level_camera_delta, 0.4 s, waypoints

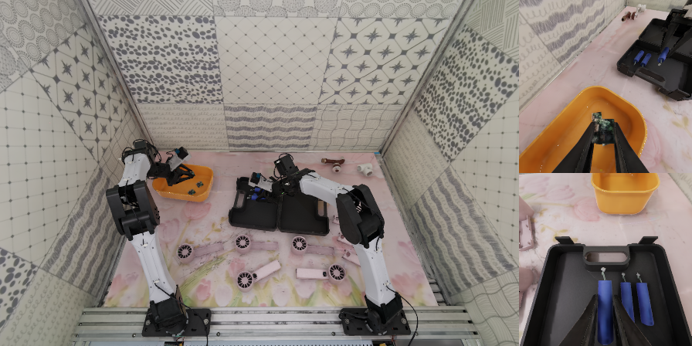R 9 818 547, -70 71 10, 14 0 99, 18. L -278 760 619, 72 60 36, 44 1 -90, 26. Camera 886, 1 77 64, 100 -1 0

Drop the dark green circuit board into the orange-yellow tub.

R506529501499500498486 L484527517499493496485
